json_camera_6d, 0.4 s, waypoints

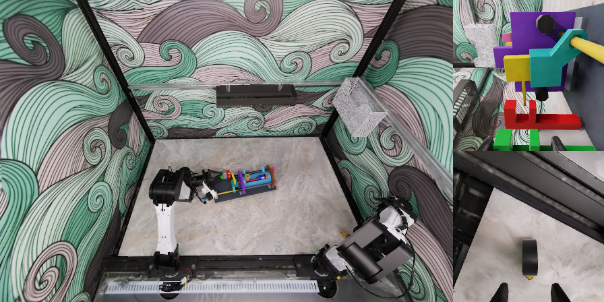R 553 357 760, 5 68 73, -88 38 -29, 36. L -32 135 957, 98 -17 12, 2 64 76, 48. Camera 905, -2 -64 -77
{"right": {"position": [0.553, 0.357, 0.760], "rotation": [0.476, 0.629, -0.615, -0.878, 0.377, -0.294], "gripper": 0.036}, "left": {"position": [-0.032, 0.135, 0.957], "rotation": [0.212, 0.745, -0.633, 0.016, 0.645, 0.764], "gripper": 0.048}}

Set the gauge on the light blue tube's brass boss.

{"right": {"position": [0.555, 0.383, 0.789], "rotation": [0.483, 0.625, -0.612, -0.874, 0.383, -0.299], "gripper": 0.036}, "left": {"position": [-0.055, 0.138, 0.954], "rotation": [0.213, 0.745, -0.633, 0.017, 0.645, 0.764], "gripper": 0.048}}
